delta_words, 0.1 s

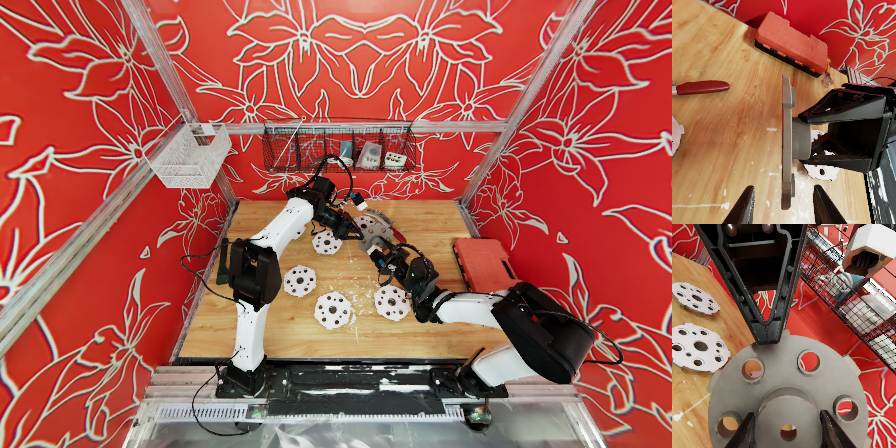R 136 604 419, -48 5 87, 62 -69 38, 42. L 71 581 449, 83 55 -10, 15 -38 -91, 36. Camera 791, -1 76 64, 100 1 0

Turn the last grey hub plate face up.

R right 0 tipaway 0 close 42 L right 4 up 3 away 1 tipaway 1 open 1
